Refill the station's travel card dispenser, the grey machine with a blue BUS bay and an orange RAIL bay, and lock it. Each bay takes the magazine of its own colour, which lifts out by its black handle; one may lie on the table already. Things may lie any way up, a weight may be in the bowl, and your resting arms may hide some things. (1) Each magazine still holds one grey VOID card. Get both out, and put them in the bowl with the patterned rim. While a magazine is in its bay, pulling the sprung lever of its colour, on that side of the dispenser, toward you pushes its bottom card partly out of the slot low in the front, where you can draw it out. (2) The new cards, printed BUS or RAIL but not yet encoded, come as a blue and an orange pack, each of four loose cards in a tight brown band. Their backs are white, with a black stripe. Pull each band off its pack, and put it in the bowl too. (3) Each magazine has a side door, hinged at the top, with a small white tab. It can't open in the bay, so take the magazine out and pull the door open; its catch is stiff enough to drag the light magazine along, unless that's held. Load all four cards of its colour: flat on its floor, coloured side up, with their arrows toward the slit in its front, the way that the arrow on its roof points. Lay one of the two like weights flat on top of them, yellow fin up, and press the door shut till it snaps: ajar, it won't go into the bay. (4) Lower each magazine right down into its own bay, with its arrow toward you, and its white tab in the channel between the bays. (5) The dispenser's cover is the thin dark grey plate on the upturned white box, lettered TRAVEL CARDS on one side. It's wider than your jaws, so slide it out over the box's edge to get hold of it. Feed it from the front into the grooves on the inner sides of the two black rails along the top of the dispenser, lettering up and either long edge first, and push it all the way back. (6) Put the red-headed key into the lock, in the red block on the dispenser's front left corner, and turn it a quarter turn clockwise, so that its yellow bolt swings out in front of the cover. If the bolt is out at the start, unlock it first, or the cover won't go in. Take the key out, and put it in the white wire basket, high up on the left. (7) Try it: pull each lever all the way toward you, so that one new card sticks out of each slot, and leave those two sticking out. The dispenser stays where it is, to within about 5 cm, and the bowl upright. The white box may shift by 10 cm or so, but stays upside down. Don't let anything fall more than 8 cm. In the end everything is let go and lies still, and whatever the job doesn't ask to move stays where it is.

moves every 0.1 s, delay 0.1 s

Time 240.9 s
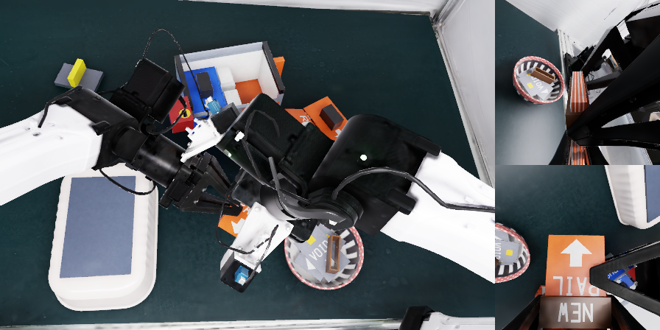C564 R516631299481594528414470542059 L509634297585529457487432428010

R509489516507504499490 L497514494494500506491
R509486519509505499490 L496518492493499508491
R510483522510506499490 L494521490491499509491
R512479526512507499490 L493526488490499512491
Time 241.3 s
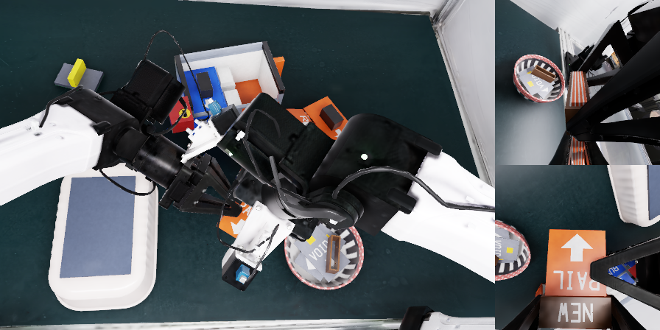C564 R516631300482594529414471542059 L509634297585530457488431428010

R514476530515508499490 L491530486488499514491
R516473534517509499490 L490534484486498516491
R518470536516509499490 L490534484486498516491
R518468536516509499490 L490532484487499515491
